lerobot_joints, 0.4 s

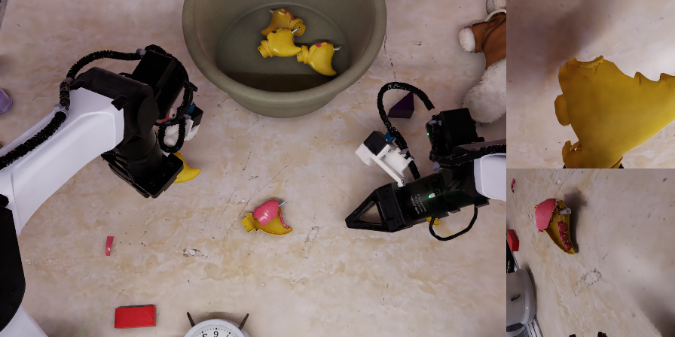R joints 10 103 48 -33 -55 -13, 245 -123 49, -13 81 -58, 33 -51 -79, 14. L joints -23 103 75 -63 -4 14, 294 193 79, -3 7 -100, -60 -80 -4, 21. Camera -7 -1 850, 39 4 -92, 2 -100 -4
{"right_j1.pos": 9.6, "right_j2.pos": 103.2, "right_j3.pos": 47.5, "right_j4.pos": -33.3, "right_j5.pos": -54.8, "right_j6.pos": -13.1, "right_grip.pos": 15, "left_j1.pos": -22.8, "left_j2.pos": 103.0, "left_j3.pos": 74.5, "left_j4.pos": -63.5, "left_j5.pos": -3.8, "left_j6.pos": 13.5, "left_grip.pos": 23}

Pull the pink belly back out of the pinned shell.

{"right_j1.pos": 9.6, "right_j2.pos": 103.2, "right_j3.pos": 47.5, "right_j4.pos": -33.3, "right_j5.pos": -54.8, "right_j6.pos": -13.1, "right_grip.pos": 15, "left_j1.pos": -18.9, "left_j2.pos": 111.3, "left_j3.pos": 72.5, "left_j4.pos": -54.4, "left_j5.pos": -1.7, "left_j6.pos": 19.1, "left_grip.pos": 16}
